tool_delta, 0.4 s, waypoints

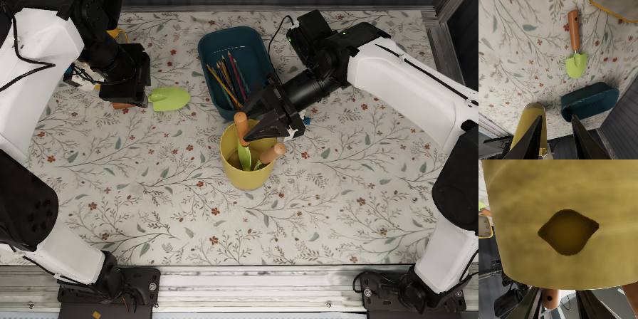R 9 523 271, -84 37 -40, 37 -16 -92, 43. L -192 549 359, 17 98 13, 8 -14 99, 44. Camera 726, -1 93 37, 100 1 0

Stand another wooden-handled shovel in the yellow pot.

R493500486500501498501 L563529542494517485501
